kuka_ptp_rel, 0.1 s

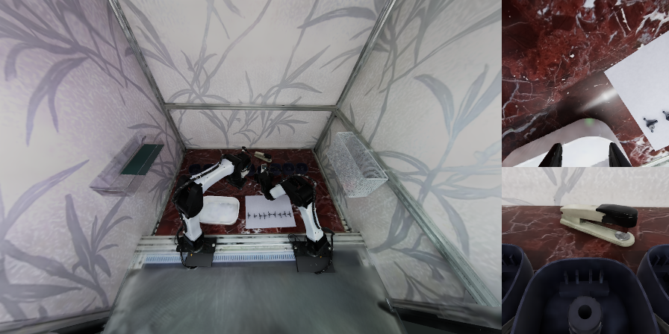R joints 36 129 60 47 32 11, 478 -56 47, 95 4 -31, 5 -100 2, 84. L joints -33 105 89 -70 -1 -4, 297 106 136, 6 -4 -100, -50 -86 0, 38. Camera -140 32 867, 63 0 -78, 3 -100 2

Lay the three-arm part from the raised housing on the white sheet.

R: PTP_REL {A1 -0.42, A2 0.90, A3 1.28, A4 -0.24, A5 -0.41, A6 -0.18}
R: GRIP(77.5)
L: GRIP(38.0)
